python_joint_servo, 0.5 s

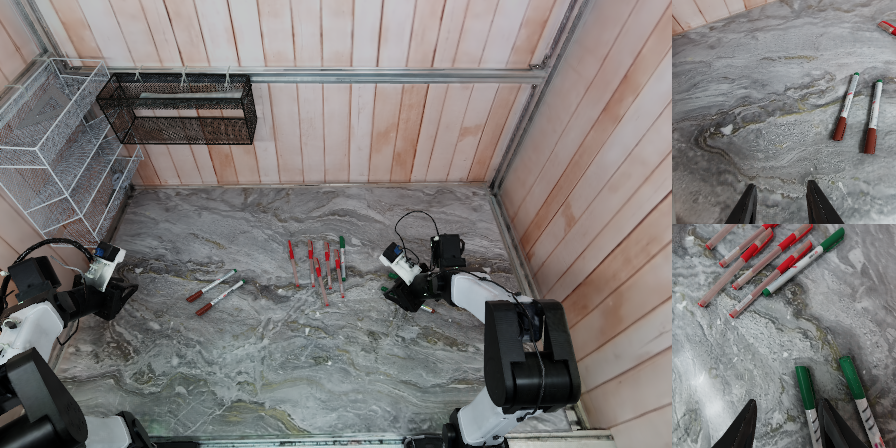R joints 1 92 47 -18 -31 -39, 344 -211 59, 39 53 -76, 75 -65 -7, 45. L joints 33 77 46 -24 37 46, 323 394 125, 70 -26 -66, -40 -91 -7, 35. Camera -129 -61 878, 64 -1 -77, -2 -100 0
right.servo_j([0.015, 1.602, 0.822, -0.309, -0.537, -0.683])
right.gripper.move(0.045)
left.servo_j([0.583, 1.349, 0.799, -0.421, 0.650, 0.810])
left.gripper.move(0.035)

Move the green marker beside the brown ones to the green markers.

right.servo_j([0.352, 1.661, 0.833, 0.022, -0.039, -0.043])
right.gripper.move(0.046)
left.servo_j([0.613, 1.410, 0.865, -0.516, 0.616, 0.780])
left.gripper.move(0.036)
